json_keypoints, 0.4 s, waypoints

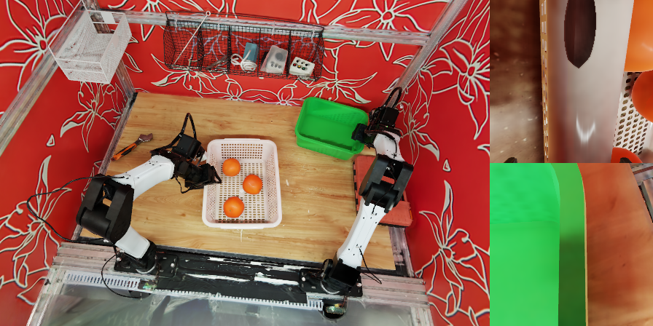R 576 -454 58, 60 0 -80, -24 -95 -18, 61. L 286 126 74, 15 -51 -84, 10 -84 53, 56. Camera -154 -16 971, 51 3 -86, 10 -100 2
{"right": {"points": [504.2, -454.3, 154.5, 585.6, -415.3, 65.8, 566.3, -492.3, 50.9]}, "left": {"points": [267.7, 187.2, 175.1, 289.4, 93.4, 94.0, 281.6, 157.7, 53.5]}}

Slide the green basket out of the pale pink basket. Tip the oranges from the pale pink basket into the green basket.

{"right": {"points": [503.5, -455.1, 153.5, 579.6, -436.9, 60.6, 570.5, -473.1, 53.7]}, "left": {"points": [267.9, 187.2, 175.3, 287.4, 111.4, 82.8, 284.0, 139.5, 65.1]}}
